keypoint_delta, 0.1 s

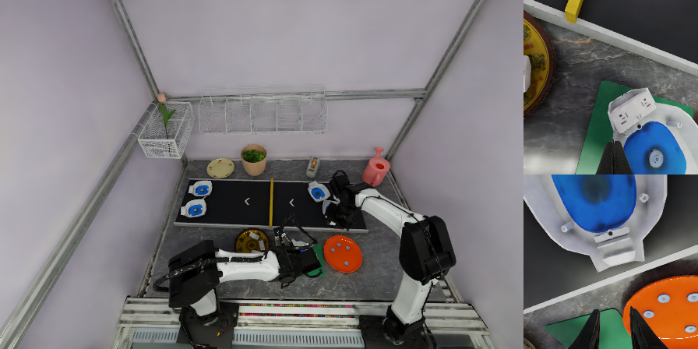R 267 816 417, -12 99 4, 85 13 -52, 26. L 75 814 298, 10 80 59, 95 -25 17, 2. Camera 894, -2 76 65, 100 3 0

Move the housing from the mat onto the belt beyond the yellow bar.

R563490545485484539484493566 L465478544476495512486494509
